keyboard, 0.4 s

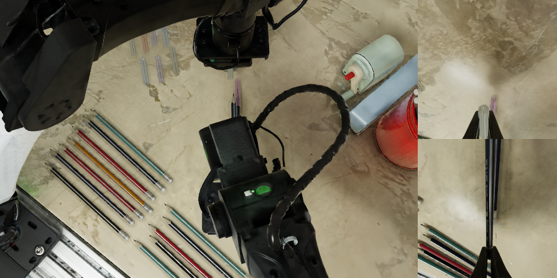R 42 700 63, -3 100 9, 100 3 0, 6. L 37 707 291, 1 100 -8, 100 -1 2, 9. Camera 756, 0 97 23, 100 0 0

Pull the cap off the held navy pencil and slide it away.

R> d22 f2 s59 i1 q28 l3 x6 L> a37 f2 w56 q6 x9
